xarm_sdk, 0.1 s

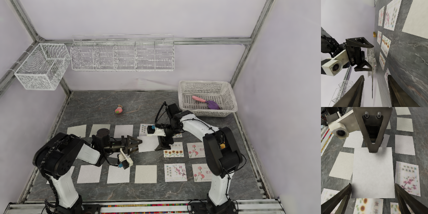R 303 -46 91, -12 67 -73, 99 17 -1, 88. L 288 41 87, 15 -97 -16, -5 16 -99, 50. Camera -109 -56 883, 63 -2 -78, -2 -100 1
right.set_servo_cartesian([303.4, -46.3, 91.3, -179.3, -42.9, 99.3])
right.set_gripper_position(815)
left.set_servo_cartesian([288.4, 40.7, 86.8, -99.4, -1.6, -170.7])
left.set_gripper_position(466)

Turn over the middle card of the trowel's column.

right.set_gripper_position(791)
left.set_servo_cartesian([291.2, 37.8, 94.6, -98.6, -1.0, -170.7])
